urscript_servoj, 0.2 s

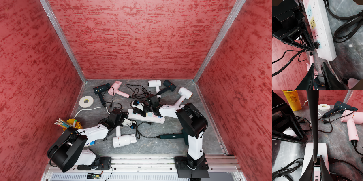R joints 34 116 64 11 -38 -30, 344 54 73, 14 83 -54, 99 -15 3, 13. L joints -31 81 26 20 1 91, 307 110 81, 68 -44 -59, -49 33 -81, 24. Camera -90 44 877, 62 0 -78, 0 -100 0
servoj([0.5953, 2.0226, 1.1123, 0.1859, -0.6603, -0.5204]) # right
rq_move(221) # right
servoj([-0.5440, 1.4224, 0.4478, 0.3474, 0.0248, 1.5858]) # left
rq_move(190) # left

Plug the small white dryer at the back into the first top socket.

servoj([0.5936, 2.0128, 1.1137, 0.1816, -0.6552, -0.5222]) # right
rq_move(255) # right
rq_move(191) # left
